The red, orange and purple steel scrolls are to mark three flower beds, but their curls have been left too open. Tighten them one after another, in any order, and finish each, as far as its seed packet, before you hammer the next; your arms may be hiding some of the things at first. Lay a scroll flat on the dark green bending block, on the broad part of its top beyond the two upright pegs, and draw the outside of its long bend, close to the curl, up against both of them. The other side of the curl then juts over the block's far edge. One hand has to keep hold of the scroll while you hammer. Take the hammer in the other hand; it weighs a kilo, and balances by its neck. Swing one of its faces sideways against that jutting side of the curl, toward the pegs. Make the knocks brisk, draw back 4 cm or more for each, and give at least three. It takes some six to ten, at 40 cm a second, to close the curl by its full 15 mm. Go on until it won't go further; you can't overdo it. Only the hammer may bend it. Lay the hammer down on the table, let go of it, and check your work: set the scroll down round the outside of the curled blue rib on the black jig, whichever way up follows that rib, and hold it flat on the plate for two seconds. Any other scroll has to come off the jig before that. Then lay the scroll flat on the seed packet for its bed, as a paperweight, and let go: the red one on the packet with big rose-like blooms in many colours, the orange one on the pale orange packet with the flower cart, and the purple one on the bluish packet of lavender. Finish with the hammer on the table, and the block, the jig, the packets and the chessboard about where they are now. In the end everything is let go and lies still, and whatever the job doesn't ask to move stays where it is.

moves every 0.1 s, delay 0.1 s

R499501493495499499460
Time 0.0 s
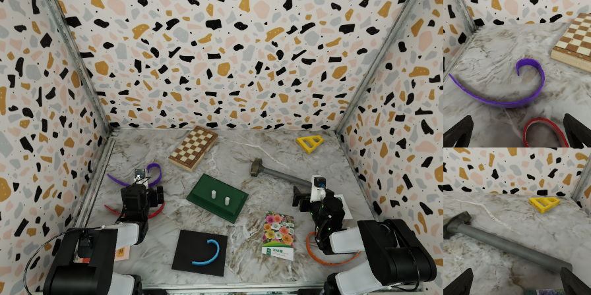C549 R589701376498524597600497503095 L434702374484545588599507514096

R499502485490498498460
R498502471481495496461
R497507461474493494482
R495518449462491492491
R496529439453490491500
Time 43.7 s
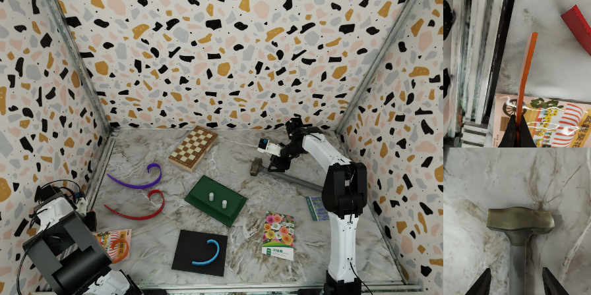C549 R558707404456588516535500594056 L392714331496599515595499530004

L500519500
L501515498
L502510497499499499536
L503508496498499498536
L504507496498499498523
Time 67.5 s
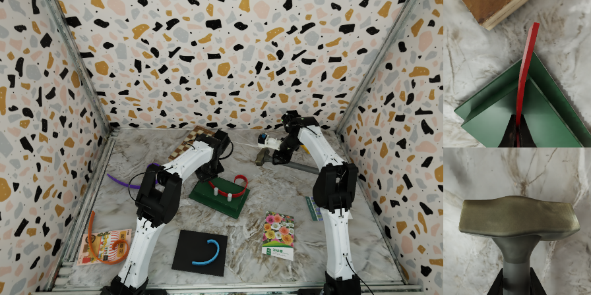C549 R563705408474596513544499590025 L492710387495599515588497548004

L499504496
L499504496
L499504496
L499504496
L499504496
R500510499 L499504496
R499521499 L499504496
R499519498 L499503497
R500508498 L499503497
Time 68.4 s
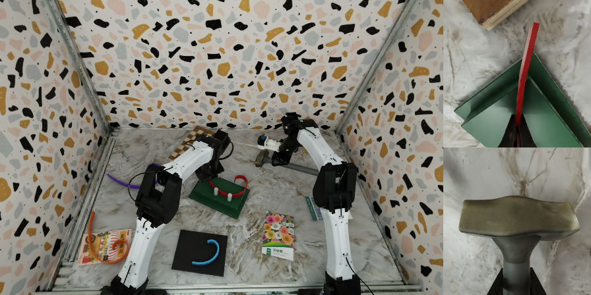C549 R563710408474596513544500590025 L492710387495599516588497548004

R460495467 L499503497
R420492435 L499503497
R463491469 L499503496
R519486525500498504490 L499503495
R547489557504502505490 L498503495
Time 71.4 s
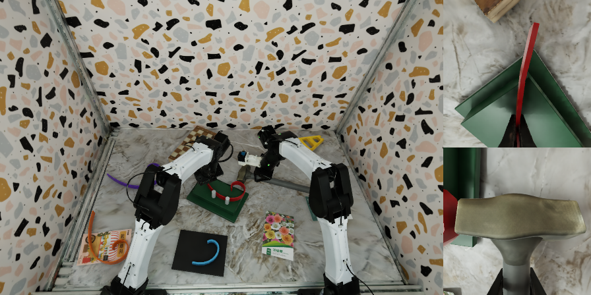C549 R549709401469594511537502593025 L491710383493599514590500544004

R549504518501507496490 L502501503
R518511492494502496490 L502501503
R496509489494498499490 L502501503
R496507496 L502502503
R505505502 L502502503
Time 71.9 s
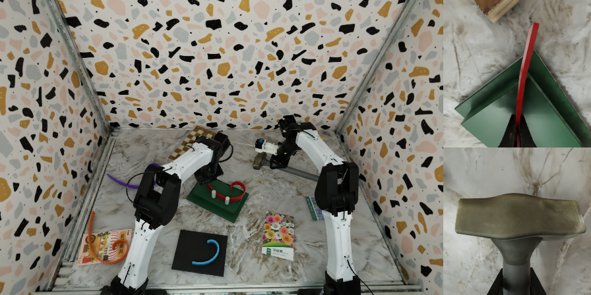C549 R560709404474596513541499591025 L491710383493599514590500544004

R512502505500503500490 L502501503
R515498507501504499490 L502501503
R512497507502503499490 L502501503
R506497505 L502501503
R500497503 L502501503
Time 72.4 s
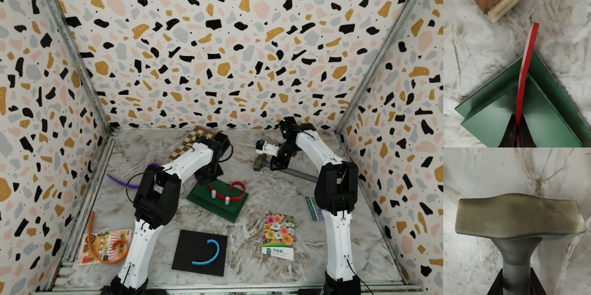C549 R562711404473596511543502590025 L491710383493599514590500544004

R497497502 L502501503
R497497502 L502501503
R498497502 L502501503
R498497502 L502502503
R498497502 L502502503
R498497501 L502501503
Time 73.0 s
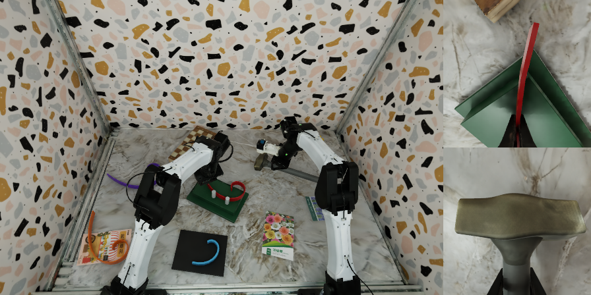C549 R562711405474596512543500590025 L491710383493599514590500544004

R498497501 L502501503
L502502503
L502501503
L502501503
L502501503
L502501503
R498497498500498500490 L505495509
R496495497500496500490 L508488515500500499498
R493493496500493500490 L509474518
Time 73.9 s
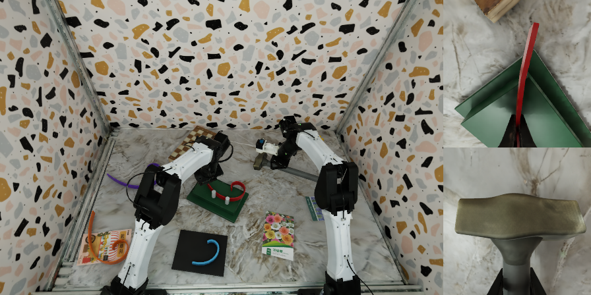C549 R562710405474596513542499591025 L492710384492599512590502544004

R491492494500491500490 L510461520
R492502494500492503490 L506446519507499496498
R495513494501494507490 L502434517512499493498
R497523494501496512490 L498424510516498491498
R496527494503497516490 L496416506519497489498
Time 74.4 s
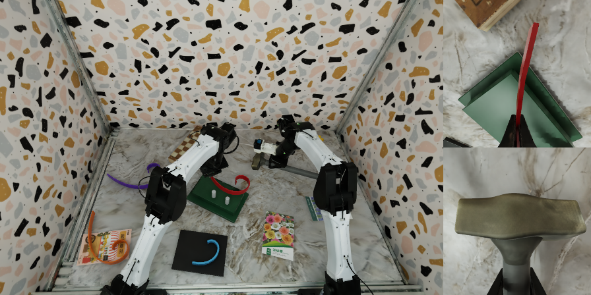C549 R559711405472595513536498593025 L495703387491599511590503543004

R498516498505498516490 L491415488521493487498
R497503506509499516490 L485420470521488486498
R496497507508499511490 L480440454518484487498
R494500504506499510490 L483455455516482487498
R493500503504498509490 L486470458515480487498
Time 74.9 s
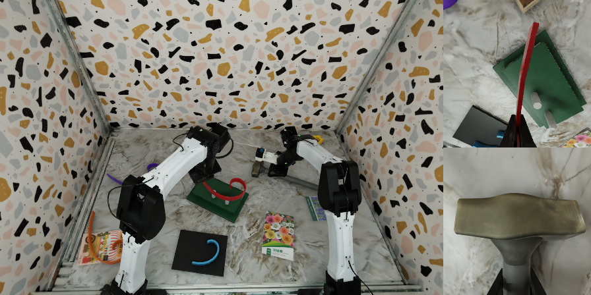C549 R560720403464592513536501593025 L487687368492598516587499549004

R493500503504498509490 L487478459513478488498
R493499502503498509532 L487482457511477489498
R493500501503498509532 L487482456510476489498
R495501499502498508527 L486486454509475490498
R502514489495500503500 L485490452507475491498
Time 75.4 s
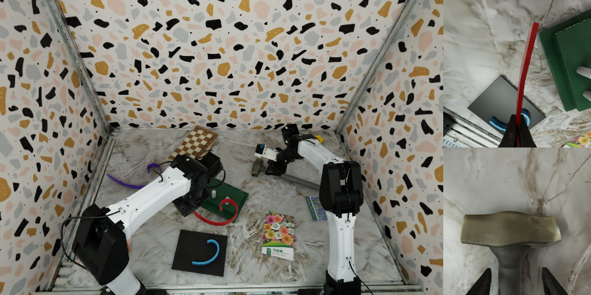C549 R556715408456587522534494594055 L478687341489598514575499566004

R507521482490501499500 L484495449504475493498
R508516480488501497500 L484499447501474494498
R507500484490501497500 L486507453500475494498
R505487487492500497500 L490514458500477494498
R504483491494500497500 L497520476501481493498
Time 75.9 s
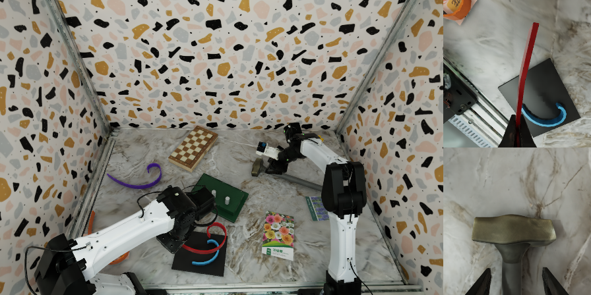C549 R556712407454586520534496594056 L468694314482598507558505582004

R505484491494501497500 L505523491503486492498
R505494489494501497500 L512519505505489490498
R505500488494501497500 L517515512507492488498
R505503490495501497500 L520504515507494487498
R505503491495501497500 L520497515507495488498
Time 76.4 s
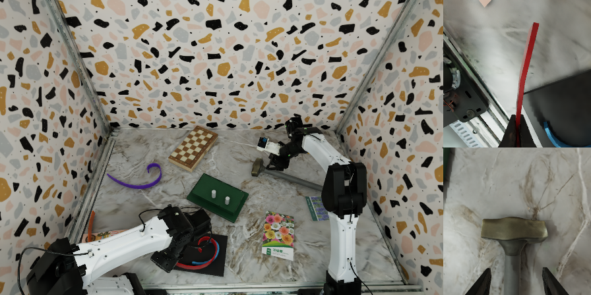C549 R556707407454586519534497594056 L464704308478598503550509586004

R505503492496501497500 L519492514507496489498
R504502492496501497500 L517491513506496490498
R504502495497501498500 L515491512505497491498
R504501496498501498500 L514491512505497491498
R503501499 L514491511505497491498
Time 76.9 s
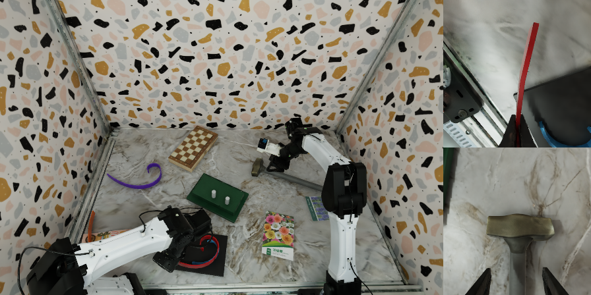C549 R557708405454587516534500594056 L466705309481598504549506587004

R503500500 L511491510504498493498
R502500501 L508493507503498495498
L504496504502499497498
hold
hold
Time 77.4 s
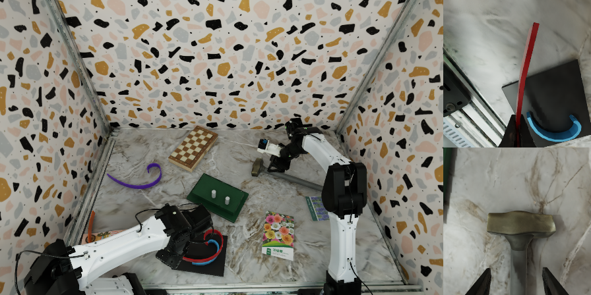C549 R558708404456588516534500594056 L469703312488599508547499588004

hold
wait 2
L499508500
L499515500500501501498
L498524500
L497529500
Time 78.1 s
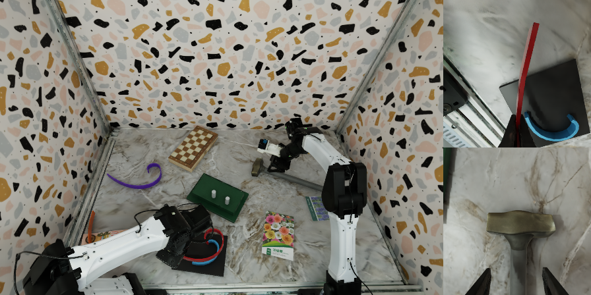C549 R558708404456588516534500594056 L470704312489599509547497588004

L498528501499502502498
L499524502
L500516502
L499511501
L498507500499503501498
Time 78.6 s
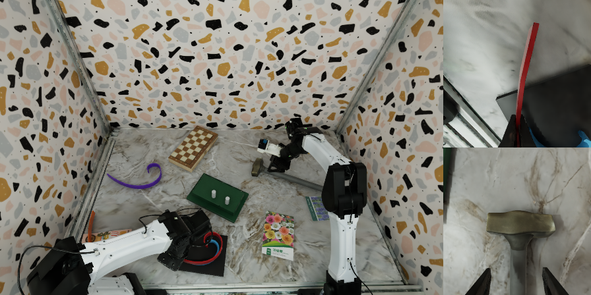C549 R558708404456588516534500594056 L469711313489599509546497588004

L497507498499503502498
L495507497498503503498
L495507496498503503498
L496505497498502503498
L498503498
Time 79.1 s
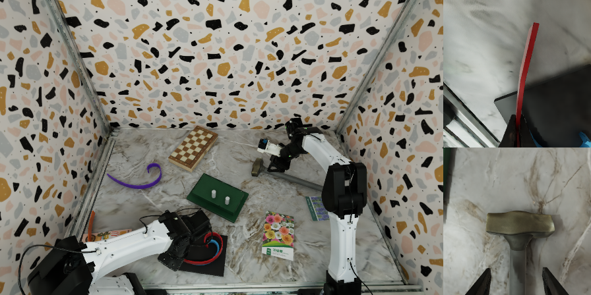C549 R558708405456588516534500594056 L469712313489599509548498588004

hold
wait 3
L499504499
L500508499
L500511499501499500498
L501512500
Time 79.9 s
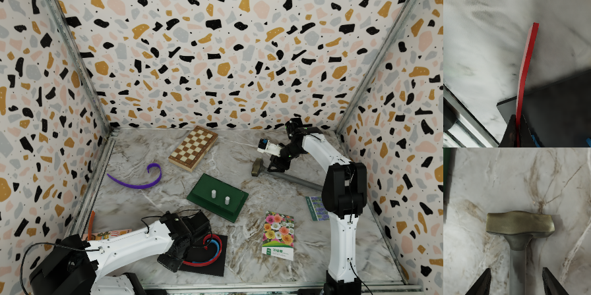C549 R558708405456588516534500594056 L468714312487599507548500588004

L501509504501502499498
L500506508502505499498
L498503510502508499498
L495502511501509500498
L496503508501507501498
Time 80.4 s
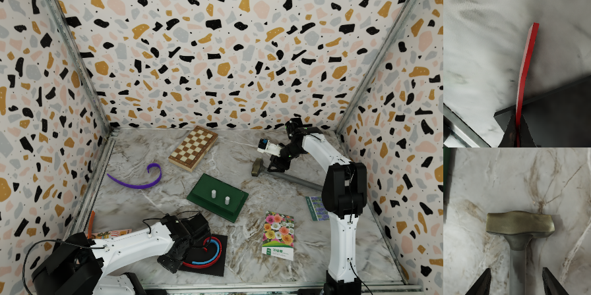C549 R558708405456588516534500594056 L468718313488599508552500585004

L498505506501505502498
L499505503501503502498
L499504502
L499503502
L499503502
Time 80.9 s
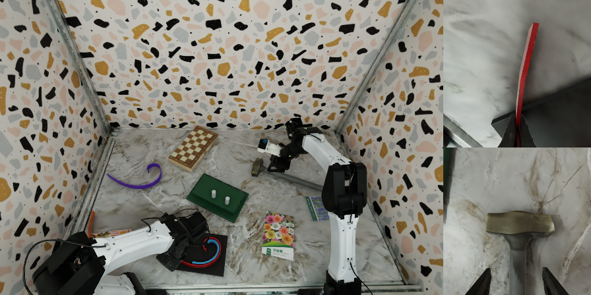C549 R558708405456588516534500594056 L467718314488599508556500583004

L499503502
L499503502
L499503502
L499503502
L499503502
L499503502
L498503502
L499503502
L499503502
L499503502
L499503502
L498503502
L498503502
L499503502
L499503502
L499503502
L498503502
L499503502
L499503502
L499503502
L498503502
L498503502
L499503502
L499503502
L499503502
L499503502
L500501501500500500498
L501500500
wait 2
R499490499500500500483
R498479498500500500483
R487469486499500499490 L501498500500500499536
R477463472498501497500 L501496500500500499536
R463474453497501496500 L500494500500500500523
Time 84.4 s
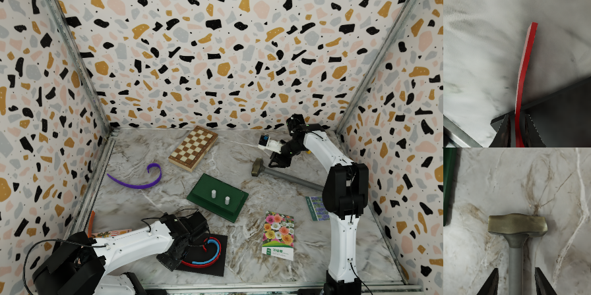C549 R557701404455588518535498594039 L468718314488599509556499583026

R450489440495501494500 L499493499
R447507435493502492500 L499483499
R449514442495504491500 L499474498
R453515446496507491500 L494465502
R455512448498508491500 L487460504499499501500
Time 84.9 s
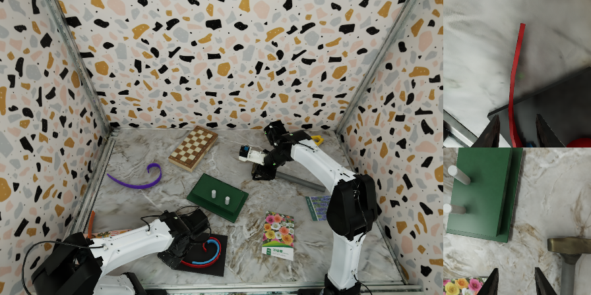C549 R534695377460591512532502595039 L470713316490599511556496583038

R455508449499508492500 L470470517497498502500
R454507449499508492500 L456480529496497503500
R455508449499508491500 L447490539496498503500
R455510448499509491500 L449494543496501502500
R456510447499509490500 L452495548497504501500
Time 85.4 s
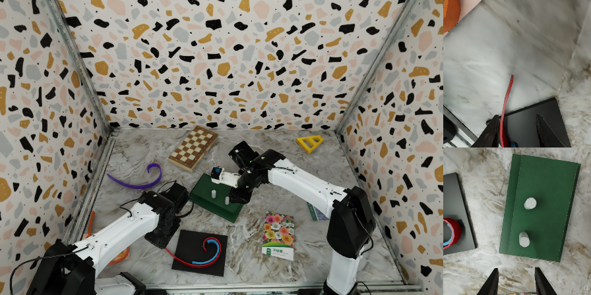C549 R514694356465593510533502594039 L456706328489599509546498589038

R457509448498509490500 L455495553499504499500
R455509449499509490500 L456494556501504498500
R455514450498509489500 L456494557501504498500
R457521448497509487500 L457494557501503497500
R458523447497509486500 L456495556501502497500
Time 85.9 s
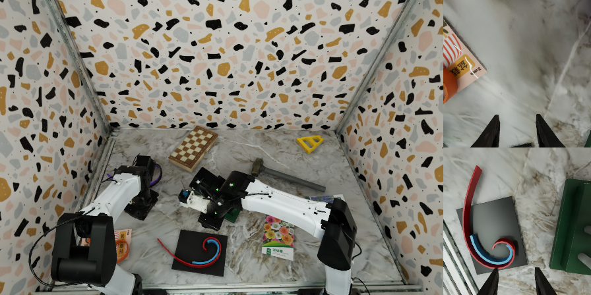C549 R490691329470595508536503593039 L434706352488599505542500591038

R461526450498509487500 L456495556501501497500
R464531452499508487500 L455495554501500498500
R478544467500507487500 L456495552500500498500
R489555480501506488500 L457496548499499497500
R501556493502505489500 L462501540498499497500
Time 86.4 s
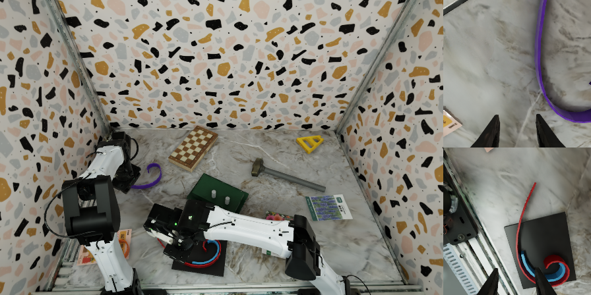C549 R474695310475597505539505592039 L416705374488599508539497592038

R503551502503504492500 L468506532497499497500
R501540505504503494500 L483513514496500496500
R500532505504502495500 L494516503496501496500
R499526505504501495500 L501511495497501497500
R501526504504501494500 L501505496498500497500
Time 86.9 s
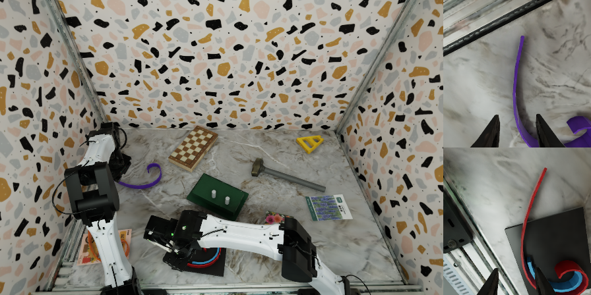C549 R474703309478598505543505590039 L405709386490599507538498593038

R503526504504501494500 L501504496
R503526504503500494500 L501503496
R503523504503500494500 L501503496
R503515502502500496500 L501503496
R502506501 L500503496
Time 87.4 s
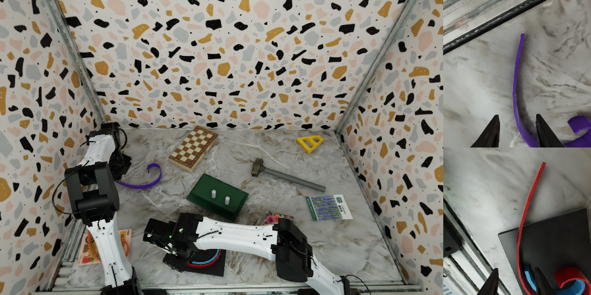C549 R475708310483598508544501590039 L406709386490599507538497593038

L500503496
R499496499 L500503496
R499495498 L501502497
R500496498 L501502498
R500496498
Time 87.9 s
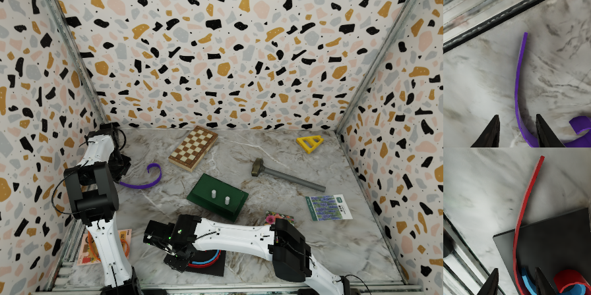C549 R475710311484598509544499590039 L405710385492599506537498593038

R500496498
R500496499
R500496499
R500496499
R499496500
R500496500
R499503499 L500507500
R498510499 L499515500
R497516500 L499521502
R496520500 L498524505
R496520500 L497520507
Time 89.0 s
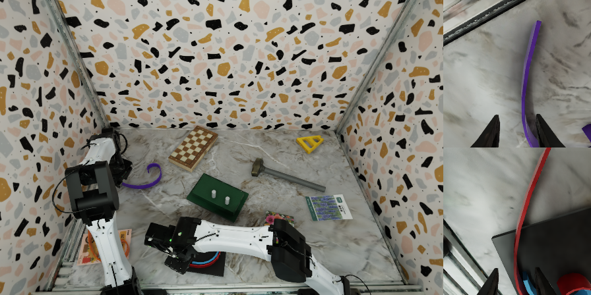C549 R476714310485598509543499590039 L406716383493600502537501593038

R496520500 L497517508503500501500
R495514500 L496508510504500502500
R495509500 L496503509504500502500
R496508500 L497499507503500501500
R498508500 L497498506503500501500
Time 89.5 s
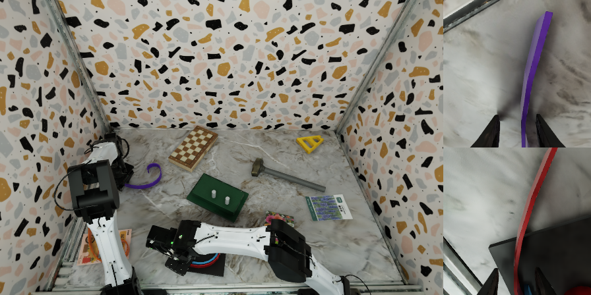C549 R475717310483598509543499590039 L406721383493600502537500593038

R499508499 L497497506
R500508499 L497497506
R500508499499501499461 L498498505502500501462
R500508499499501499461 L498498504502500501462
R501508499499501498483 L498498503501500501485
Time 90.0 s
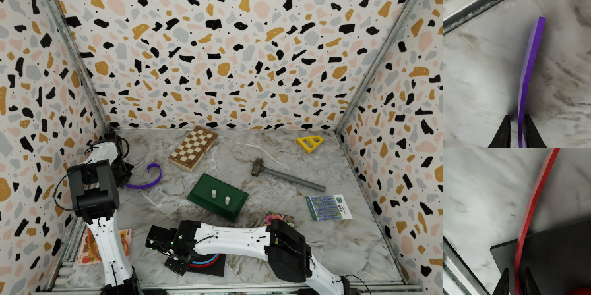C549 R474717310482598509543499590010 L406721384493600504537499593010

R501508500 L498498501
R501508500 L498498500
R501507500 L498498501
R501507500 L498498501
R502507500 L498498501
R502507500 L498498501
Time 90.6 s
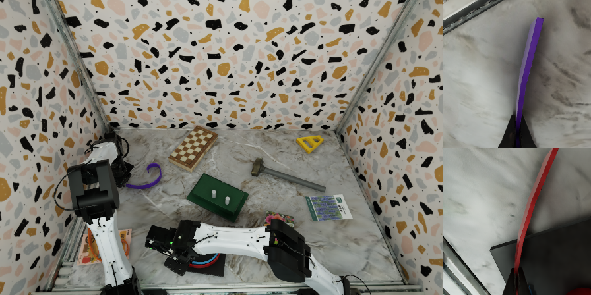C549 R474717310482598509544500590003 L406721385493600504538499593004

R502507500 L498498501
R502497500 L498488501
R502487500 L499478501
R502474500 L500465501
R502461500 L503456500
R502448500 L506443499
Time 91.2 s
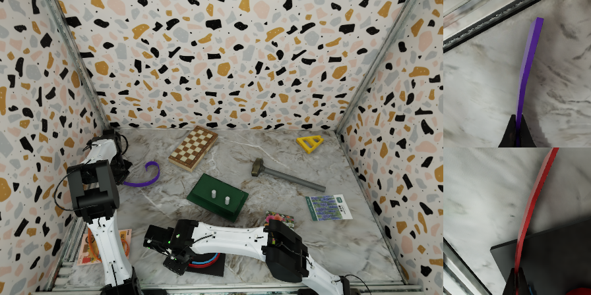C549 R474716310485599508544499590003 L404716385490599503538501593004

R502437500 L508433497501501497498
R506430502501502503498 L524430496501505497498
R513430504501504502498 L541434493501508497498
R537445514500517500498 L565455490499514496498
R559460524500529499498 L585469490499518496498
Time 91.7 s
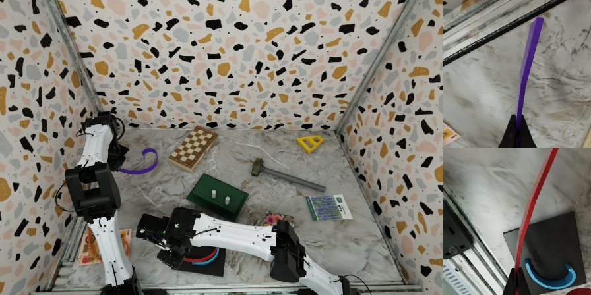C549 R472699310482598508546501589003 L407697388488599505541501591004

R578470533500539499498 L592476493501520496498
R578462543503546504498 L590481494502519496498
R569455547508548510498 L585484495503517496498
R564458546510548511498 L582485495503516496498
R565466543509548509498 L582485495503516495498
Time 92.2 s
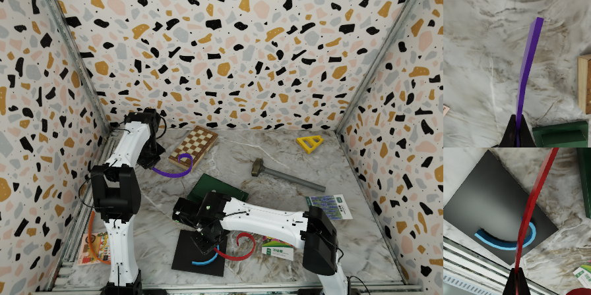C549 R501698319497600509582497557003 L441694388490599505566503575004

R568472542508548506498 L582485497503516495498
R570474542508549505498 L583486500503516495498
R572474541508548504498 L583492501501515496498
R574474540508548504498 L581501498500515496498
R575475538508547503498 L578504495500515496498
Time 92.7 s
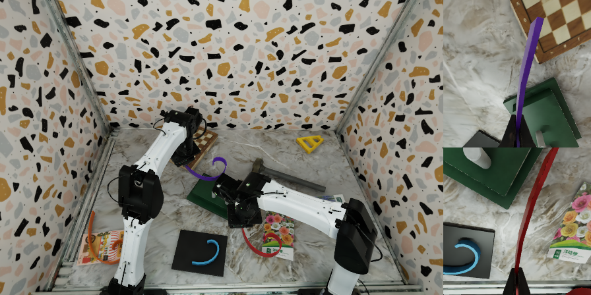C549 R527697333504599512600496499003 L474690390494599512584499555004

R571484534508544502498 L558515492498511497498
R566493529507540501498 L540524494496507497498
R547507519507528501498 L521526495496503497498
R530516513507518501498 L510525498498500497498
R515518508508509502498 L507515498499499496498
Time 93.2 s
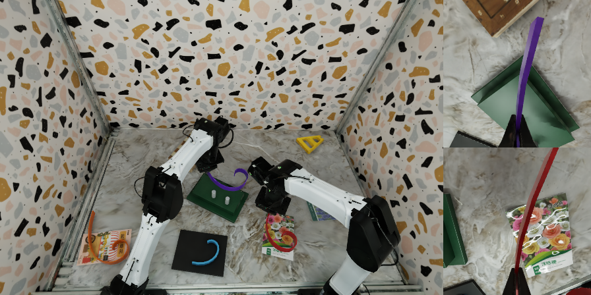C549 R551703344512599508585494448003 L491700387493599509591503542004

R506516508509504503498 L508504499501499495498
R503511509509502502498 L509493502503499494498
R503508509508502502498 L509492501502499494498
R503500509507501501498 L507492499501499495498
R504495507506501500498 L507491497501499495498
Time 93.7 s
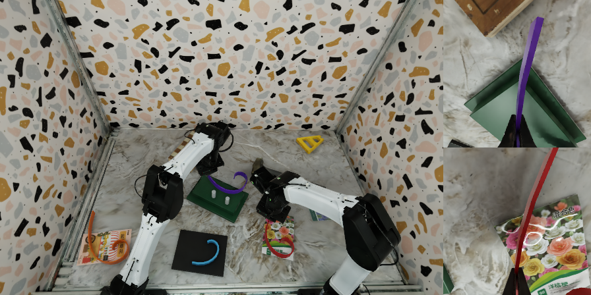C549 R551713344510599511584498445003 L492703388493599509591502542004

R505490506505501500498 L506491497501499496498
R506488505505501499498 L505492497501499496498
R508488503504501499498 L504490499501499497498
R508488502504501499498 L503490499
R508489502503501499498 L502491500
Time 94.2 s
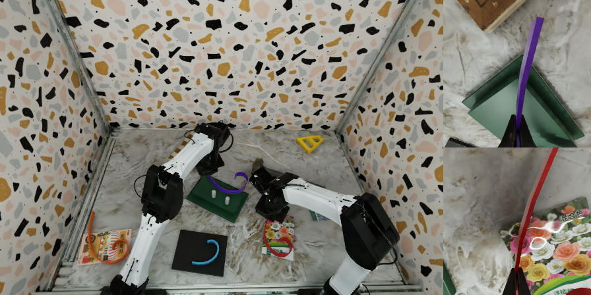C549 R551714345510599512584499445003 L493703387496600508590500543004

R507489501503500499498 L502493501
R505490501 L501495502
R503493500 L501497502
R501498499
hold
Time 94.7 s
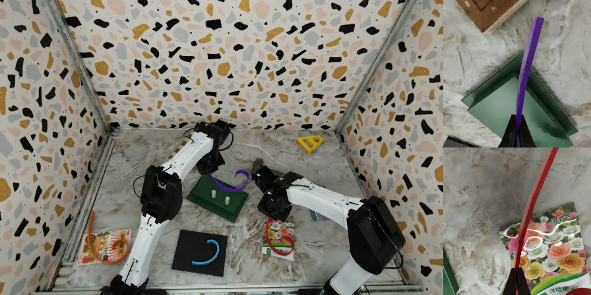C549 R552711346510598515583500444003 L493701388497599510590498543004

hold
L499501499
L499502499
hold
hold
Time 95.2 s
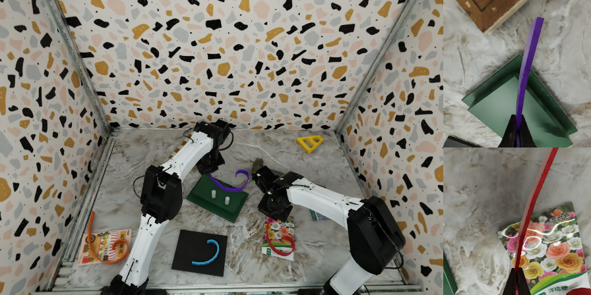C549 R553711346511598515583500445003 L493701388497599510590498543004

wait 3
R500507501500501500498 L499505498
R501514502 L499509497
R502518502 L498512495
R502521502 L499511496
R500519503 L500509498
R499517503500501500498 L501508500503499498498
R498512504 L501508499503499498498
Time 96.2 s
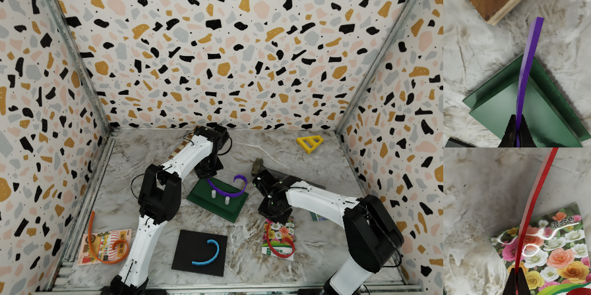C549 R553716345511598515583499444003 L492706385495600507590501543004

R499509503 L501508498
R499505502499501500536 L500506497
R500502501499501499536 L500505497
R500501501499501499524 L499505496
R500499501 L499505495
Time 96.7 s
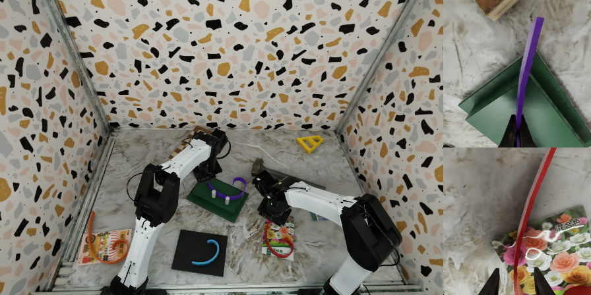C549 R553717346511598515583500444037 L491709384497600509590499544004

R499490502500501500518 L499506495
R498481503500501500518 L499508495
R498470507501498501511 L499510495498500502498
R499463510502495501500 L499511495498500502498
R501469520504483502500 L499510495498501502498
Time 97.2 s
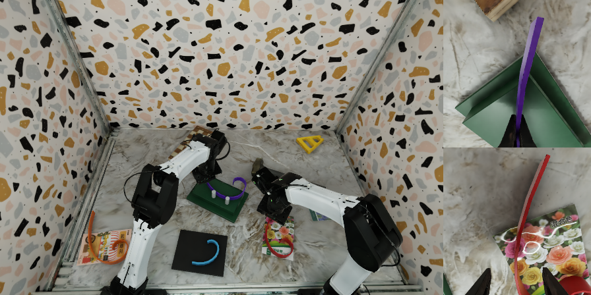C549 R553712346511598515583499445056 L491709384498599512589497545004

R503479529505473502500 L500509495
R504490537506463501500 L499509495
R500494543507456502500 L500508495
R494495548509452504500 L500508495
R490497551509450505500 L499508495
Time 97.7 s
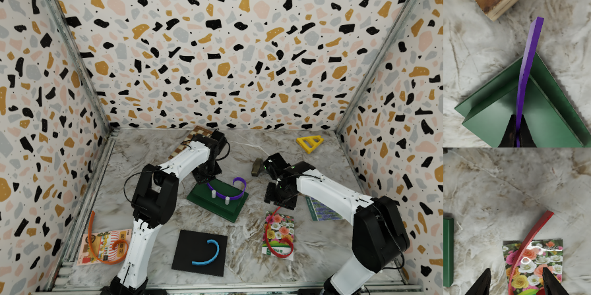C549 R559704359503597524598502480056 L491710384498599512589497545004

R489499551509449505500 L499508495
R488499552509448506500 L499506496
R488498552510447506500 L498505496
R488498551510447507500 L498504497
R487498550510447507500 L498504497
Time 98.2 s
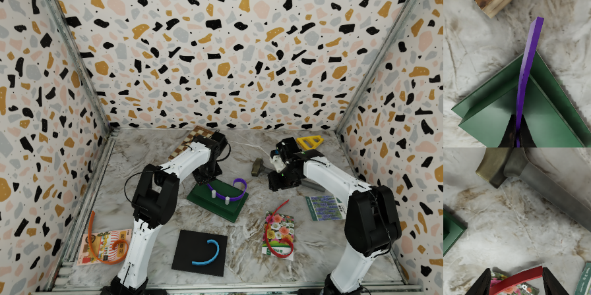C549 R561703377487595528595504531056 L492711383498599511589497545004

R487498548510447507500 L498504497
R487499544509448507500 L498504497
R488500540508448507500 L498504497
R489507532506453506500 L498503497
R489513525504458506500 L498503497
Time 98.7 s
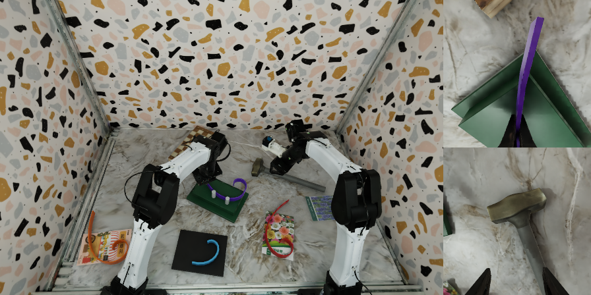C549 R561701399468591526562499578056 L492711383498599511589497545004

R489521510501470506500 L498503497
R488524501499480506500 L498503497
R489519496498488506500 L498503497
R489514498498493506500 L498503497
R490513498498496506500 L498503497
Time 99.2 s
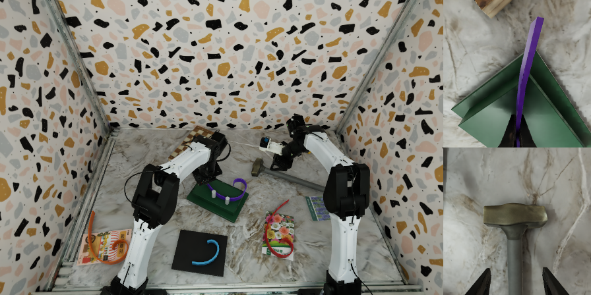C549 R560705404461590519537496593056 L492711383498599511589497545004

R491513498497498506500 L498503497
R491513498497498506500 L498503497
R491511500497499506500 L498503497
R492511500498499505500 L498503498
R495508500498499503500 L498503498
